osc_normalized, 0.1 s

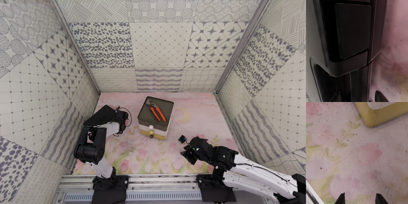R 135 -125 133, 39 44 -81, 74 -67 -1, 36. L 353 364 45, 42 57 -71, -41 -58 -71, 41. Camera -101 57 878, 64 0 -77, -1 -100 0

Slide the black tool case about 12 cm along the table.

[0.000, 0.000, 0.000, 0.000, 0.000, 0.000, 0.21, 0.000, 0.000, 0.003, 0.004, -0.004, 0.004, 0.79]
